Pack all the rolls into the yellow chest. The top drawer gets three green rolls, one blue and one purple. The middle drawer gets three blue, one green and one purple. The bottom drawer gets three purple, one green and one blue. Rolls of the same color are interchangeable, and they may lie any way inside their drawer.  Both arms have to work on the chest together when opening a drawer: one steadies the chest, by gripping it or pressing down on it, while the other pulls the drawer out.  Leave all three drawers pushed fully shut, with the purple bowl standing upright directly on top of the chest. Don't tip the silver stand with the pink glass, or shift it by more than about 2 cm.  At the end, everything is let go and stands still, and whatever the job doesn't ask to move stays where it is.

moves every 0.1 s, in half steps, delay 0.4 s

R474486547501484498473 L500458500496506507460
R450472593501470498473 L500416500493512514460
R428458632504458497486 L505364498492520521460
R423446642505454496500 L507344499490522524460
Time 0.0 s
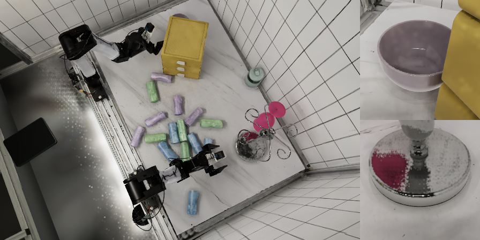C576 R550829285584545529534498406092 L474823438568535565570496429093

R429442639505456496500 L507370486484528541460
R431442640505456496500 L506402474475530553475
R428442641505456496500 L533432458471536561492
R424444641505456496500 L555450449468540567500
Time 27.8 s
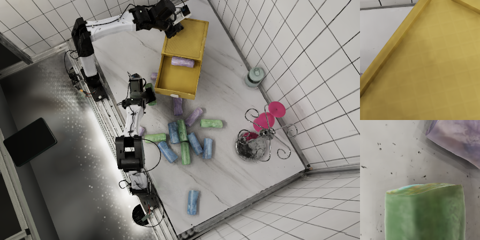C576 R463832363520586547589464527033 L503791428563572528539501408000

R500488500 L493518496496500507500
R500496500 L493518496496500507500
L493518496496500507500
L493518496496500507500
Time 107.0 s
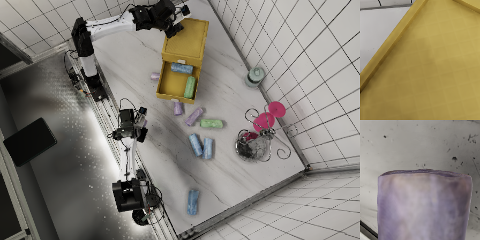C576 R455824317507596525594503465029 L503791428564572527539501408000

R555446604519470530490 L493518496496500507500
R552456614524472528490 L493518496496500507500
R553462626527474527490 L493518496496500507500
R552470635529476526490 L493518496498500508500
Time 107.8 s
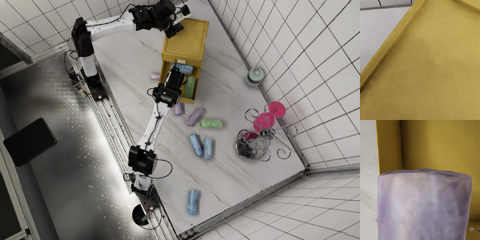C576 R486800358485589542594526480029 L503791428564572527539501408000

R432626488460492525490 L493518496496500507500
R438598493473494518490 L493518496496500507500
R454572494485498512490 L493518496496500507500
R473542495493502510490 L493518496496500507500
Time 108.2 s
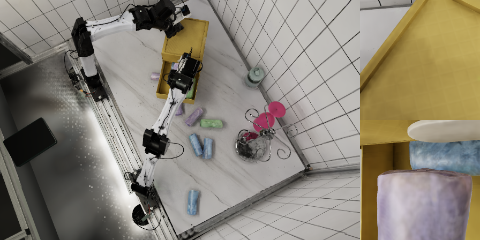C576 R494806373476586544593534485029 L503791428564572527539501408000

R487518503501502507490 L493518496496500507500
R488498510506502505490 L493518496496500507500
R489494508506502505490 L494518495496500507500
R489494508506502505490 L493518496496500507500
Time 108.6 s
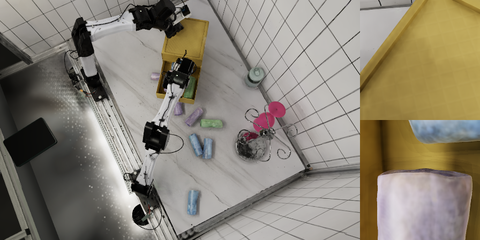C576 R486822370468590528591538483029 L503791428564572527539501408000

R488490510507502504490 L493518496496500507500
R489488508507500504490 L494518495496500507500
R489486508505500503490 L493518496496500507500
R492486507 L493518496496500507500
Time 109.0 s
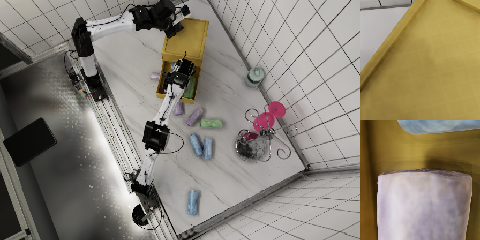C576 R486824370468590528591538482029 L503791428564572527539501408000

R493486505 L494518495496500507500
R495486506 L493518496496500507500
R495488506 L493518496496500507500
R497488505 L494518495496500507500
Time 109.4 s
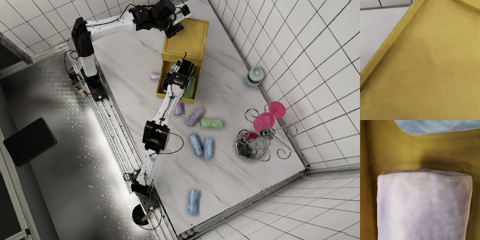C576 R486824371468590529590539481029 L503791428564572527539501408000

R497488505 L494516495496500507500
R497488505 L494518495496500507500
R498490504504498500519 L493518496496500507500
R500492504504498500519 L493518496496500507500
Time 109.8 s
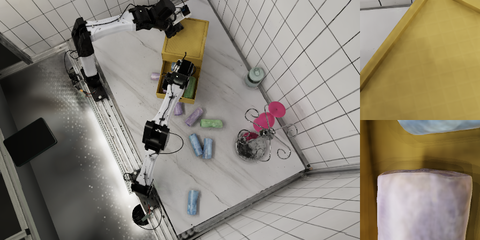C576 R485824371467590529590540480029 L503791428564572527539501408000

R503494504503498499514 L493518496496500507500
R504500500 L494518495496500507500
R507504499 L494518495496500507500
R505508498 L494518495496500507500
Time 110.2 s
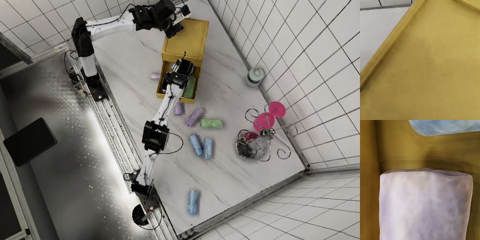C576 R484823371466589530590540481039 L503791428564572527539501408000

R519456498511500497500 L493518496496500507500
R530404499523500494500 L493518496496500507500
R540356500534500490500 L494518495496500507500
R543330491536502491500 L494518495496500507500
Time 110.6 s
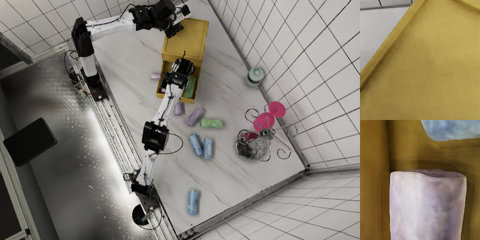C576 R484821371466589531590541482046 L503791428564572527539501408000

R546374445517526497500 L493518496496500507500
R543438403495548509500 L493518496496500507500
R537514357470578523500 L494518495496500507500
R545546350464600527500 L493518496496500507500
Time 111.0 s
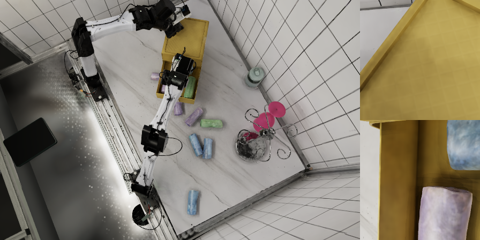C576 R486806375469584545592538491046 L503791428564572527539501408000

R554564346460614526524 L494516495496500507500
R561568345458622526524 L494516495496500507500
R563568341455626526512 L493518496496500507500
R560570335452628527500 L494518495496500507500
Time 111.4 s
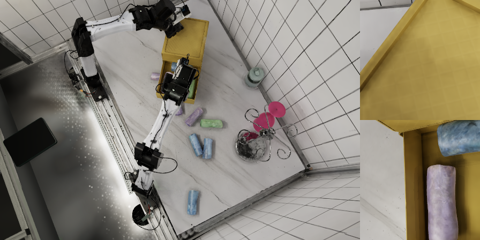C576 R490789361478581555588541476046 L503791428564572527539501408000

R553574325451630529500 L494518495496500507500
R547578315449630530500 L494518495496500507500
R540580307449630530500 L494516495496500507500
R536578303450628528500 L494518495496500507500
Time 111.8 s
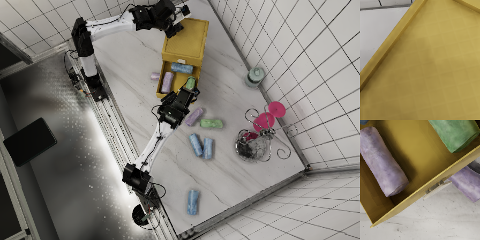C576 R495794337495587549557543430070 L503791428564572527539501408000

R529576299451628525500 L493518496496500507500
R525574297452626523500 L493518496496500507500
R519570296454626519500 L494518495496500507500
R516570297454624519500 L494518495496500507500
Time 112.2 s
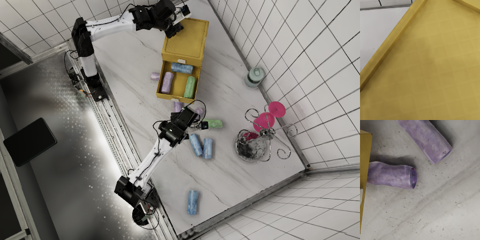C576 R503800311510594533495534406070 L503791428564572527539501408000

R510568296454624519500 L493518496496500507500
R507566297455622522500 L494518495496500507500
R502564299455620522500 L494518495496500507500
R496560301457618523500 L494518495496500507500
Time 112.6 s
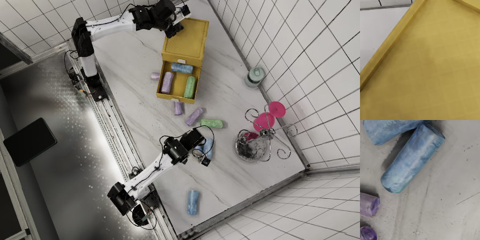C576 R509806285517598514439521423070 L503791428564572527539501408000

R492576318460604526500 L493518496496500507500
R492592336463592528500 L493518496496500507500
R488586388471560526500 L494518495496500507500
R484572427477534522500 L494518495496500507500
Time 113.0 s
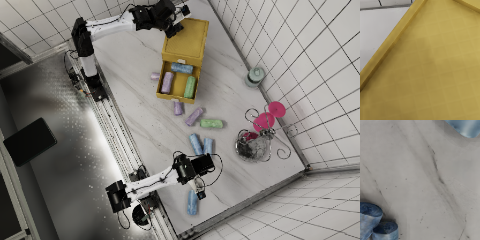C576 R515811261516599496408513464070 L503791428564572527539501408000

R476546459482518518500 L493518496496500507500
R469534468484512519500 L493518496496500507500
R461530471485510521500 L493518496496500507500
R456530471485510524500 L493518496496500507500
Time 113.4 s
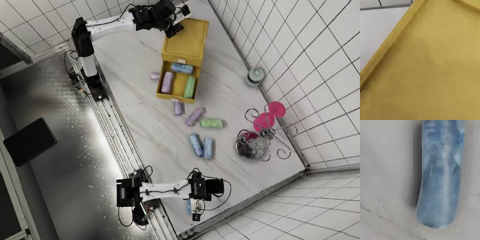C576 R519821241505598483400506505070 L503791428564572527539501408000

R454532472485508524500 L494518495496500507500
R454530472485508526500 L494518495496500507500
R459526475486508522500 L494518495496500507500
R472512481490506515500 L494518495496500507500
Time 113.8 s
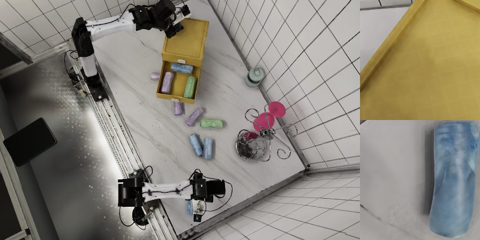C576 R521822240508598482401509507070 L503791428564572527539501408000

R480504487495504509500 L494518495496500507500
R489500495 L493518496496500507500
R495500497 L493518496496500507500
L494518495496500507500
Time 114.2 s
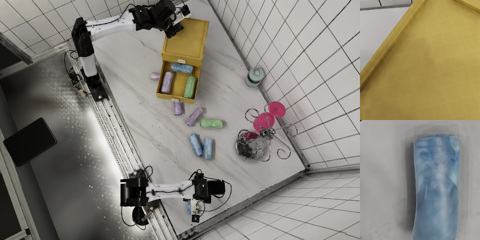C576 R517826238500597477400502509070 L503791428564572527539501408000

L494518495496500507500
L494518495496500507500
L494518495496500507500
R500530496 L494518495496500507500
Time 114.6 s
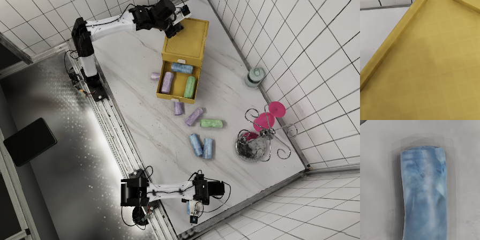C576 R515826236496597475401499510070 L503791428564572527539501408000

R497560489500496500500 L493518496496500507500
R498576486 L494518495496500507500
R511580483501494494500 L493518496496500507500
R526580480501494489500 L493518496496500507500
R530556486500494487500 L494518495496500507500
R532540490500494487500 L494518495496500507500
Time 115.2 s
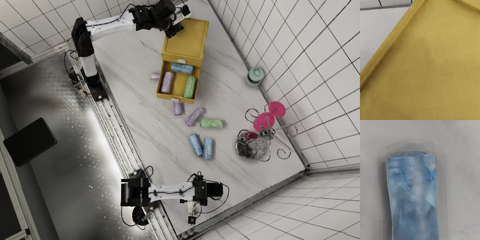C576 R512831235493597475401495511070 L503791428564572527539501408000

R532528494500494487500 L493518496496500507500
R528522494498496490460 L494518495496500507500
R520516497499496493460 L493518496496500507500
R517506497499496493463 L493518496496500507500
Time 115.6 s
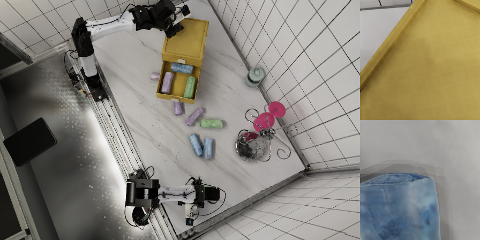C576 R511843232491597475401494511070 L503791428564572527539501408000

R516504499499496493479 L494518495496500507500
R516472499499496493480 L494518495496500507500
R516442499499496493480 L493518496496500507500
R516412499499498493490 L493518496496500507500
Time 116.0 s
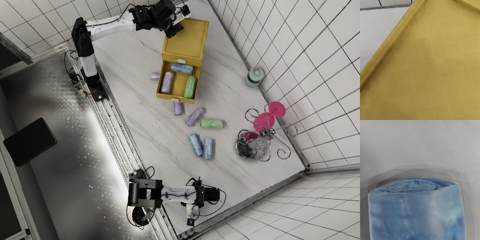C576 R512846232493597475401496510036 L503791428564572527539501408000

R516388499499498493490 L494518495496500507500
R506414501 L494518495496500507500
R491450500 L493518496496500507500
R484480501502498505490 L493518496496500507500
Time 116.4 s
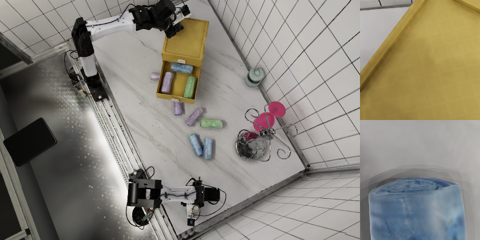C576 R513844231494597475401496509036 L503791428564572527539501408000

R491486500 L493518496496500507500
R500486500 L494518495496500507500
R502486501 L493518496496500507500
R505486503 L493518496496500507500
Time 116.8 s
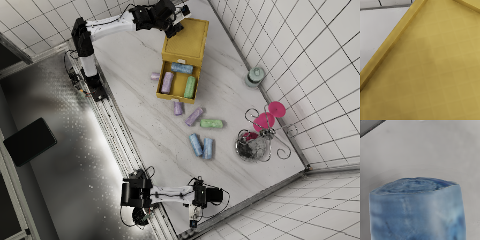C576 R515833231497597475400499509035 L503791428564572527539501408000

R508488502 L493518496496500507500
R508490502 L494518495496500507500
R504496502 L494518495496500507500
L493518496496500507500
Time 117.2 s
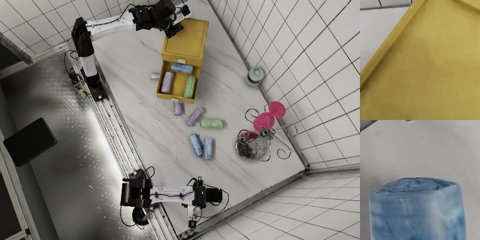C576 R514833231495597475400497509035 L503791428564572527539501408000

L494518495496500507500
L494518495496500507500
L494518495496500507500
R498488553505468498490 L493518496496500507500
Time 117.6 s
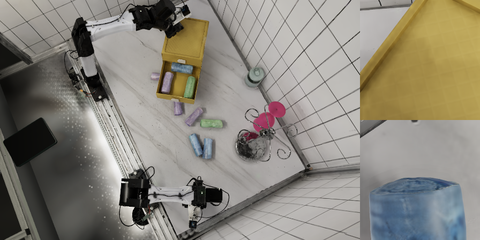C576 R514831231497597475400499508035 L503791428564572527539501408000

R495474603509436496490 L494518495496500507500
R488464647513410496490 L493518496496500507500
R480466658515402497490 L493518496496500507500
R474472653514402503490 L494518495496500507500
R478472653515402501490 L493518496496500507500
R484466654516402499490 L493518496496500507500
R487462657517400497490 L494518495496500507500
